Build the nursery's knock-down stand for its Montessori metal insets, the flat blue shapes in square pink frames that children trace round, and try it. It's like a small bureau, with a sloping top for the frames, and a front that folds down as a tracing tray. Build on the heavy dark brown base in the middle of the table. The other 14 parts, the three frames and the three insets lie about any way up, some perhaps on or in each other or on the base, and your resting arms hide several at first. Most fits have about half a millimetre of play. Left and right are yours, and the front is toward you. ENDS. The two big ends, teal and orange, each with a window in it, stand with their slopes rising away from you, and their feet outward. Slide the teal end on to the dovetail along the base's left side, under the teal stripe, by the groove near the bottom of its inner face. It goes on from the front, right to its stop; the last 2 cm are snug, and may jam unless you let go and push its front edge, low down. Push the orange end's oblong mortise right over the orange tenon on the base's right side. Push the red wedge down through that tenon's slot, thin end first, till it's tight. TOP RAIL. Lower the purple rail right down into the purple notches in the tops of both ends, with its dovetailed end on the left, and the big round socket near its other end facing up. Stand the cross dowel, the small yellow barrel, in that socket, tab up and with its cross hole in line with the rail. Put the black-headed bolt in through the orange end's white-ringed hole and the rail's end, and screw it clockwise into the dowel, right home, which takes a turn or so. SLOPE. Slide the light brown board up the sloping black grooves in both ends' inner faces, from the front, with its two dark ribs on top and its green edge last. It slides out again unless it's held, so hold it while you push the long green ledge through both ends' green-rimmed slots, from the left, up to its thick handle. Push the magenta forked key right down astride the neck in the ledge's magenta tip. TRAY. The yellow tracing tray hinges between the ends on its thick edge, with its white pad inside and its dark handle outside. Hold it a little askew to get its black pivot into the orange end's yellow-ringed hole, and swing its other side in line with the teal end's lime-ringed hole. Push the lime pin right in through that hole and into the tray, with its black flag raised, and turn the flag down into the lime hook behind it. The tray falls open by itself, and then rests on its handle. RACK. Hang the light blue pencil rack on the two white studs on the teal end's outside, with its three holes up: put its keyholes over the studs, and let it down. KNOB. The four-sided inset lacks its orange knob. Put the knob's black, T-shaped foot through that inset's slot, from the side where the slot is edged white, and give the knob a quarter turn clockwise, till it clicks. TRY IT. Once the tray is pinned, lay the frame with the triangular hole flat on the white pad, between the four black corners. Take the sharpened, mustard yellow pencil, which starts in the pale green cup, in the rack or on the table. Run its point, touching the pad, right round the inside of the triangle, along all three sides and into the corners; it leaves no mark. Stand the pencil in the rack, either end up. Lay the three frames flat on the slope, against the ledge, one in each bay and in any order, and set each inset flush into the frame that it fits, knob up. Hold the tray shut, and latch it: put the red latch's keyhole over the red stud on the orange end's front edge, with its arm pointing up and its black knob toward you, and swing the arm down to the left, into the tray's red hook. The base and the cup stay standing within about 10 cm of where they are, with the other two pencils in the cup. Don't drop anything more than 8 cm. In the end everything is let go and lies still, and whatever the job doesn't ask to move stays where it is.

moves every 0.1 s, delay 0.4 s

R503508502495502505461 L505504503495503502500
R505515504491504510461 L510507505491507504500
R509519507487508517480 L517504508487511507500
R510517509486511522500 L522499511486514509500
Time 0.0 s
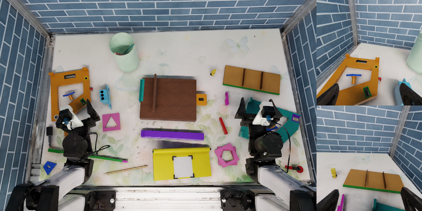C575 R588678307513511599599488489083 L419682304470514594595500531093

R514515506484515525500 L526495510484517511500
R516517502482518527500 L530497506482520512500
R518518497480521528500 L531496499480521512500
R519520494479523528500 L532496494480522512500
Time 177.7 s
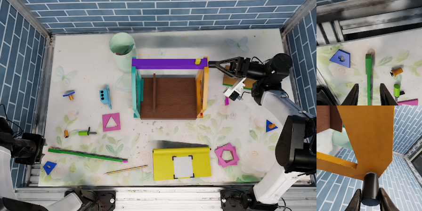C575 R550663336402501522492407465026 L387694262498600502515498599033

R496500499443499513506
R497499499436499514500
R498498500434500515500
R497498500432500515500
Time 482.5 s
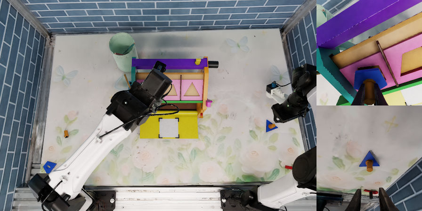C575 R615692289509597477593500536026 L489663311502585553589523460014

L501505500
L502504500
L501504500
L501504500
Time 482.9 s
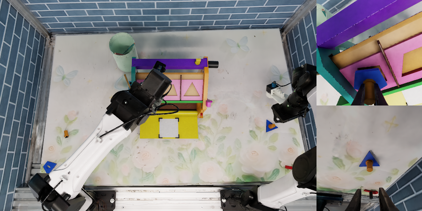C575 R615692289509597477593500536026 L489664311501585553589523460014

L501503500
L500503500
hold
hold
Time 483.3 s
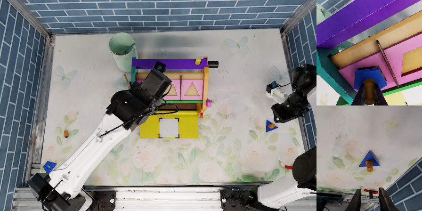C575 R615692289509597477593500536026 L489664311502585552588523459014

hold
hold
L500501501
L500503502499501501490
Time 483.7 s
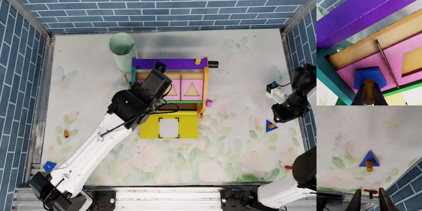C575 R615692289509597477593500536026 L489665311502586552588523459014

L500505503
L500506504
L500505504
L501505504
L501503503
L501503503
L501503503
L501503503
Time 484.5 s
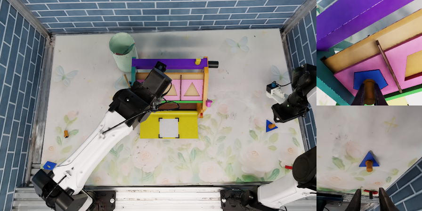C575 R615692289509597477593500536026 L489667312501586551588524458014

L501503503
L501503503
L501503503
L501503502
L500500500
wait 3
L500500500500500500514
L500500500500500500511
L500500500500500500509
L499499497
L499498496
L499498496
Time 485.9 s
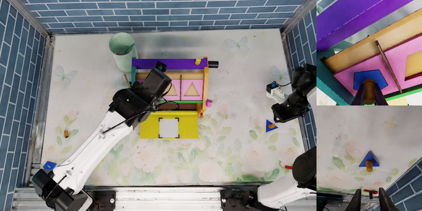C575 R615692289509597477593500536026 L489667313501586551588523459025

L499498496
L499498496
L499498496
L499498497
L500497498
L500497499
L501496499
